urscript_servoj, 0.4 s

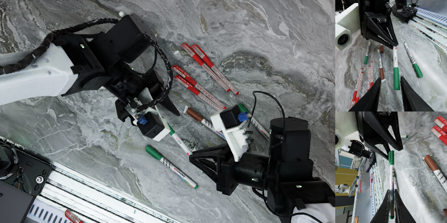R joints 27 86 32 -10 -55 -4, 174 -61 76, -16 85 -51, 62 -31 -72, 9. L joints -30 97 48 -18 50 82, 220 26 79, -17 -78 -60, -86 41 -29, 39. Camera 145 -10 746, 13 6 -99, 41 -91 0
servoj([0.4760, 1.5028, 0.5507, -0.1731, -0.9672, -0.0777]) # right
rq_move(231) # right
servoj([-0.5303, 1.6914, 0.8392, -0.3061, 0.8684, 1.4292]) # left
rq_move(148) # left

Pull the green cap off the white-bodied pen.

servoj([0.4760, 1.5028, 0.5507, -0.1685, -0.9672, -0.0763]) # right
rq_move(255) # right
servoj([-0.5344, 1.7092, 0.8411, -0.3363, 0.8804, 1.4293]) # left
rq_move(150) # left
